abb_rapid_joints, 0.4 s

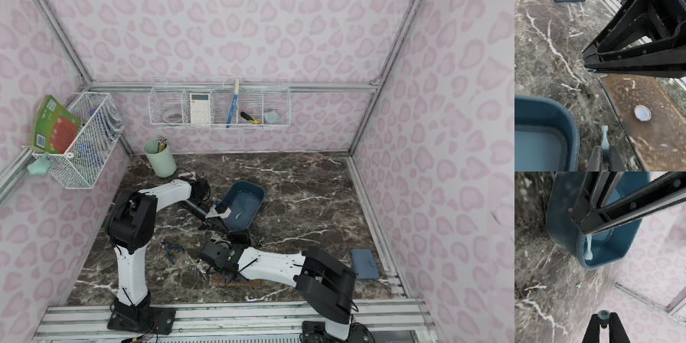R joints 69 105 68 -33 58 -37, 268 -4 113, 85 -14 -50, 52 17 84, 9. L joints -16 120 81 -65 60 96, 285 70 82, -36 -80 -48, -93 33 16, 8. Camera -91 -70 877, 64 5 -76, 7 -100 0
T_ROB_R: MoveAbsJ [68.8,105.2,68.1,-33.0,58.3,-37.1], vmax, fine, tool0;
T_ROB_R: g_MoveTo 9.4;
T_ROB_L: MoveAbsJ [-15.8,119.6,81.0,-65.2,59.7,96.0], vmax, fine, tool0;
T_ROB_L: g_MoveTo 8.0;

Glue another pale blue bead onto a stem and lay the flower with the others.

T_ROB_R: MoveAbsJ [72.0,116.4,80.0,-43.1,65.5,-26.3], vmax, fine, tool0;
T_ROB_R: g_MoveTo 0.0;
T_ROB_L: MoveAbsJ [-15.5,119.6,82.1,-68.0,62.3,97.2], vmax, fine, tool0;
T_ROB_L: g_MoveTo 0.0;
